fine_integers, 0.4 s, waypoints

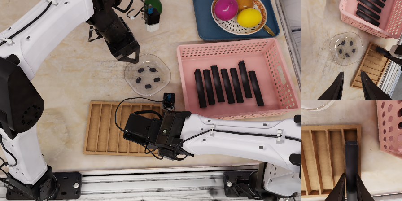R 140 -39 41, 27 -4 -96, -7 -100 2, 20. L 343 58 157, -7 -38 -92, -89 -39 23, 33. Camera -5 16 710, 36 -2 -93, -1 -100 1
14043,-3870,4078,30832,-1103,4273,2003,34341,5763,15730,23437,-14691,2047,3289

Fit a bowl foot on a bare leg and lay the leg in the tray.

14762,-3485,4484,30764,-1172,4979,0,34374,5745,15782,23404,-14669,2079,3284
